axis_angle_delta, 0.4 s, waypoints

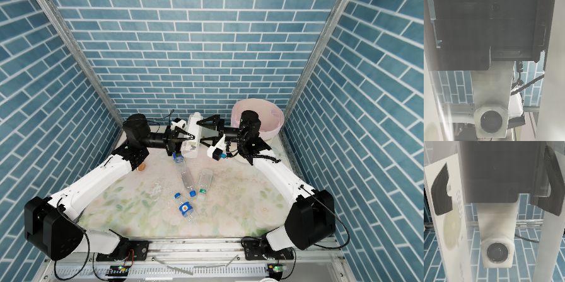R 344 -23 367, 12 99 -1, 3 1 100, 94. L 287 4 373, -9 -100 -1, 2 -1 100, 56. Camera -55 -60 797, 64 -1 -77, -1 -100 1

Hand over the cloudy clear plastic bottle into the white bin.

right position: -0.7 3.2 0.3; rotation: 0.10 -0.42 0.90 1.7; gripper: 9.5
left gripper: 3.4
